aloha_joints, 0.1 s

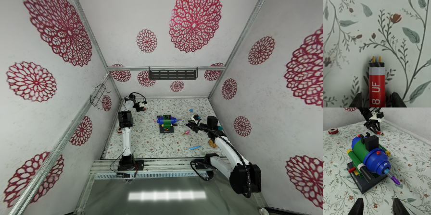R joints 2 56 32 -11 -49 -25, 268 -168 191, 53 77 -36, 82 -57 0, 35. L joints 6 152 133 -54 32 76, 573 269 22, 30 -51 -81, -94 -28 -18, 36. Camera -137 65 878, 65 -1 -76, -2 -100 0
[0.099, 2.646, 2.324, -0.949, 0.557, 1.330, 0.38, 0.030, 0.975, 0.561, -0.185, -0.854, -0.439, 0.37]

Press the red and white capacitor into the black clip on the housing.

[0.099, 2.644, 2.316, -0.943, 0.552, 1.326, 0.38, 0.030, 0.975, 0.561, -0.185, -0.854, -0.439, 0.38]
